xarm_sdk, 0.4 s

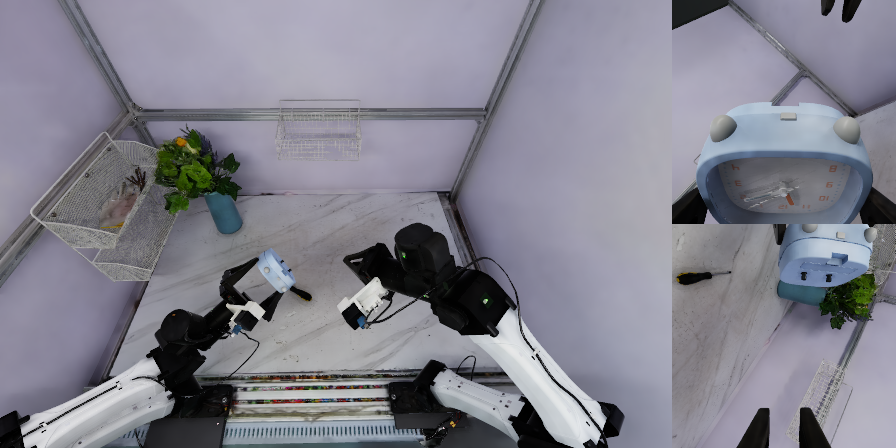R 190 -101 374, 54 67 -51, 18 50 85, 17. L 196 87 309, 64 -73 24, -36 -56 -74, 90. Camera -119 -59 882, 63 -2 -77, -2 -100 0
right.set_servo_cartesian([190.4, -101.0, 373.8, 121.2, 8.8, 146.3])
right.set_gripper_position(154)
left.set_servo_cartesian([196.3, 86.5, 308.5, -71.9, -38.6, -150.6])
left.set_gripper_position(836)

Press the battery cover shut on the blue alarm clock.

right.set_servo_cartesian([217.9, -157.8, 359.2, 115.7, 10.7, 131.3])
right.set_gripper_position(155)
left.set_servo_cartesian([209.6, 92.4, 290.9, -82.6, -50.1, -137.6])
left.set_gripper_position(652)
